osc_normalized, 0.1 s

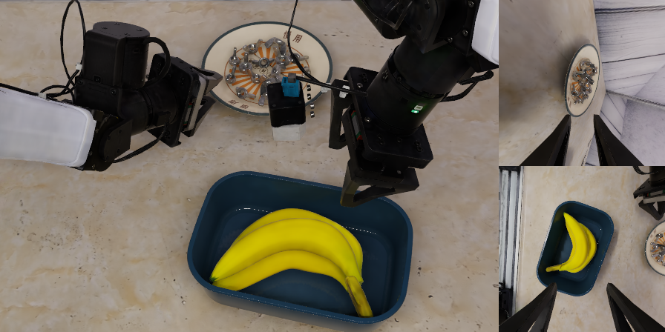R 277 -73 173, -4 37 -93, 99 11 -1, 67. L 477 86 72, 67 -56 -49, 38 -30 87, 30. Camera -105 0 696, 59 4 -81, 2 -100 -3

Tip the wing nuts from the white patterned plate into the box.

[0.000, 0.000, 0.000, 0.000, 0.000, 0.000, -0.51, 0.008, -0.006, -0.029, -0.010, -0.033, 0.000, 0.32]
